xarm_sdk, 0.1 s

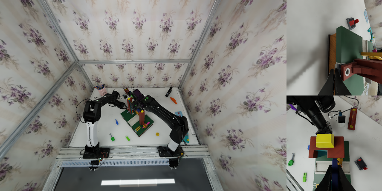R 321 1 230, 45 40 -80, 66 -75 0, 9. L 400 94 54, -9 -73 -67, -57 -52 64, 0. Camera -128 -71 883, 65 -1 -76, -2 -100 0
right.set_servo_cartesian([320.7, 1.3, 230.4, 179.8, -37.2, 41.7])
right.set_gripper_position(95)
left.set_servo_cartesian([399.7, 93.5, 54.1, 136.6, -22.0, -28.3])
left.set_gripper_position(0)

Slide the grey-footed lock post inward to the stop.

right.set_servo_cartesian([320.6, 1.1, 230.1, 179.8, -37.1, 41.7])
right.set_gripper_position(0)
left.set_servo_cartesian([391.2, 85.3, 64.6, 134.9, -21.7, -28.5])
